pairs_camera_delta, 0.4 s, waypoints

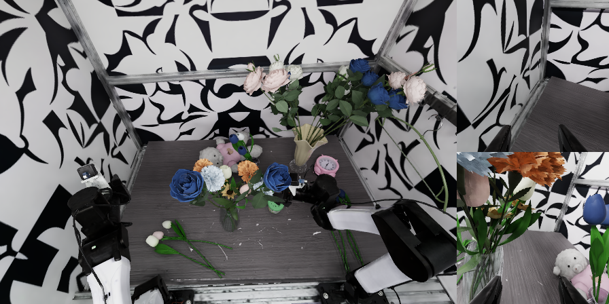R 128 116 694, -97 -19 17, 25 -86 45, 50. L -364 88 608, -44 -48 76, 89 -36 28, 41. Camera 824, -3 -67 -74

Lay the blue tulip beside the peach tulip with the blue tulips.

R: position x=-19 y=-119 z=+8 rotation rx=+8.3 ry=+5.5 rz=-4.3 grip=+1 | L: position x=+0 y=+0 z=+0 rotation rx=-0.1 ry=+0.1 rz=+0.0 grip=-1
